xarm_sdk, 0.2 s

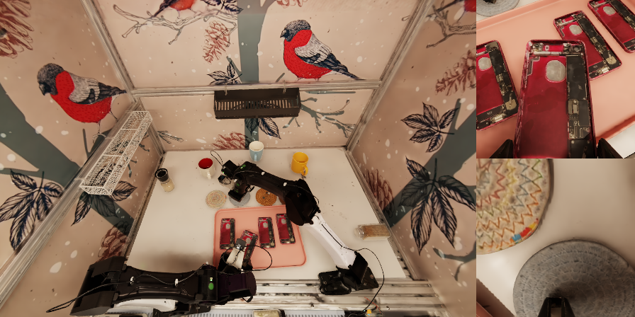R 400 64 24, 13 15 -98, 77 -64 1, 9. L 102 83 79, 61 -36 -70, -50 -86 0, 66. Camera -104 80 863, 67 -4 -74, -11 -99 -4
right.set_servo_cartesian([400.1, 64.0, 23.6, 179.7, -11.2, 50.5])
right.set_gripper_position(82)
left.set_servo_cartesian([101.7, 83.0, 79.3, -179.8, -45.2, -30.4])
left.set_gripper_position(605)

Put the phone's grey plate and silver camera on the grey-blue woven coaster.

right.set_servo_cartesian([398.8, 64.1, 25.5, 179.7, -11.0, 50.5])
right.set_gripper_position(71)
left.set_servo_cartesian([101.7, 83.1, 79.3, -179.8, -45.2, -30.5])
left.set_gripper_position(234)
